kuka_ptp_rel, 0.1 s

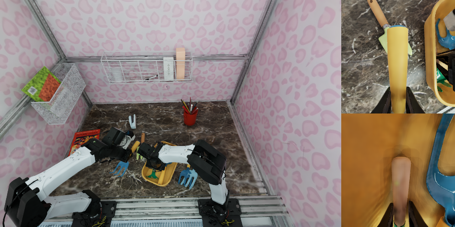R joints 60 108 67 -35 7 69, 209 16 20, 23 15 -96, -16 -97 -19, 23. L joints -33 68 50 -47 4 -8, 226 148 123, 32 -29 -90, -44 -89 13, 18. Camera -152 -79 873, 66 0 -75, -2 -100 -2

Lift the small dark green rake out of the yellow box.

R: PTP_REL {A1 -0.12, A2 -0.07, A3 -0.17, A4 0.25, A5 -0.24, A6 -0.21}
R: GRIP(0.0)
L: GRIP(0.0)
